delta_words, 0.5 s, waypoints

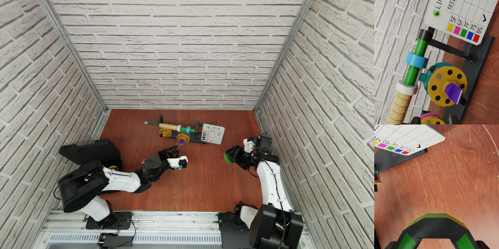R 227 728 379, -45 74 51, 71 64 -30, 66. L -55 717 413, 54 15 83, 29 89 -35, 25. Camera 881, 0 78 63, 100 0 0

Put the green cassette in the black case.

R left 125 up 100 away 3 tipaway 13 ccw 8 tipleft 34 close 7 L left 16 up 59 near 33 tipnear 19 cw 22 tipright 22 open 1
